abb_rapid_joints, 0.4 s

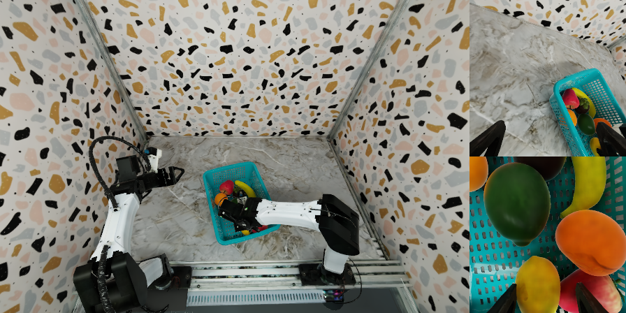R joints 66 105 71 -50 20 55, 194 -10 56, 35 -5 -93, 15 -98 11, 60. L joints 15 67 53 -32 40 -2, 328 283 221, 68 -49 -54, -21 -84 49, 94. Camera -125 59 857, 64 -3 -76, -2 -100 2
T_ROB_R: MoveAbsJ [66.1,104.9,70.5,-49.6,20.1,55.2], vmax, fine, tool0;
T_ROB_R: g_MoveTo 59.5;
T_ROB_L: MoveAbsJ [15.4,67.3,53.3,-32.0,40.4,-1.9], vmax, fine, tool0;
T_ROB_L: g_MoveTo 93.6;

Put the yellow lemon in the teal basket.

T_ROB_R: MoveAbsJ [59.8,94.4,75.1,-60.2,17.6,47.7], vmax, fine, tool0;
T_ROB_R: g_MoveTo 89.1;
T_ROB_L: g_MoveTo 93.8;
